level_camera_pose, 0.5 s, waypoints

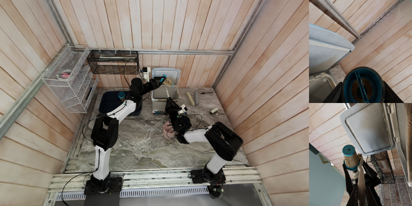R 111 600 502, -23 -29 93, -46 87 16, 9. L 65 527 606, 83 -15 54, 24 -77 -59, 56. Camera 865, 2 79 62, 100 -3 0
R528650375477471593454587516009 L516632402583485554524423441056

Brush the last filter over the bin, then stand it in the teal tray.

R527652376476475594459590513000 L506629406579480557521420444015
